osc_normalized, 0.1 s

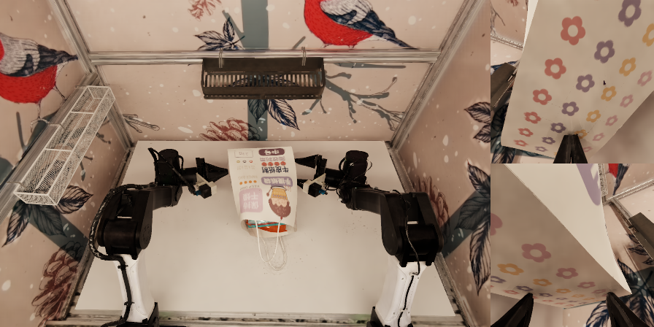R 465 -119 166, 32 94 -10, 41 -4 91, 72. L 460 120 169, 24 -97 -8, -36 -1 -93, 3. Camera -120 22 909, 64 3 -77, 2 -100 -2

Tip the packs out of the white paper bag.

[0.003, -0.014, 0.011, -0.003, -0.016, -0.015, -0.56, 0.003, 0.016, 0.015, 0.001, -0.025, 0.011, 0.93]
